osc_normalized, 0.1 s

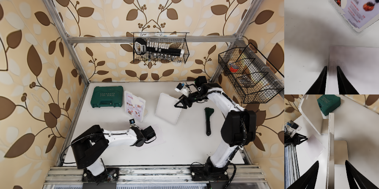R 376 -164 181, 16 69 -70, 83 -48 -29, 64. L 214 115 36, 47 16 -87, 31 -95 -1, 25. Camera -125 62 885, 63 0 -77, -1 -100 -1

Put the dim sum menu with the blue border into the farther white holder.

[0.000, 0.000, 0.000, 0.000, 0.000, 0.000, -0.37, 0.000, 0.000, 0.000, 0.000, 0.000, 0.000, 0.45]
